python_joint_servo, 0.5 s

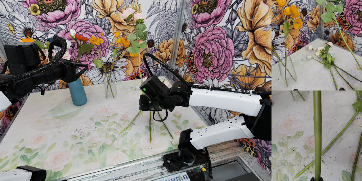R joints 54 49 42 -41 30 48, 213 -159 193, 76 18 -63, 1 -96 -27, 4. L joints -27 57 63 -16 23 3, 269 91 392, 63 -76 -16, -77 -64 1, 45. Camera -284 7 633, 80 -20 -57, -25 -97 0
right.servo_j([0.937, 0.849, 0.738, -0.709, 0.517, 0.832])
right.gripper.move(0.004)
left.servo_j([-0.465, 0.995, 1.101, -0.284, 0.405, 0.053])
left.gripper.move(0.045)

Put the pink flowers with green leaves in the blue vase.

right.servo_j([0.969, 0.908, 0.625, -0.217, 0.480, 0.568])
right.gripper.move(0.000)
left.gripper.move(0.046)
